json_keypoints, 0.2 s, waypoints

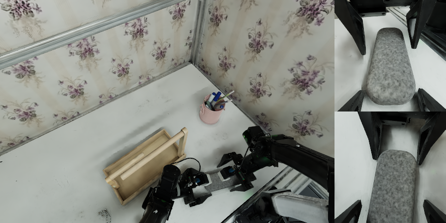R 157 -271 32, 12 59 -80, 98 -21 -1, 92. L 185 -188 12, -32 -86 -39, -94 35 0, 80. Camera 154 6 758, 44 -30 -85, -56 -83 0
{"right": {"points": [142.8, -340.8, 128.6, 102.6, -258.6, 32.9, 212.0, -282.5, 32.0]}, "left": {"points": [223.1, -84.8, 58.6, 137.9, -171.2, 12.2, 231.3, -205.7, 11.7]}}

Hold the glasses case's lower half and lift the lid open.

{"right": {"points": [142.6, -340.4, 128.9, 103.1, -258.7, 32.8, 211.4, -282.4, 32.1]}, "left": {"points": [223.0, -84.7, 58.6, 147.1, -174.5, 12.3, 221.3, -202.0, 11.6]}}
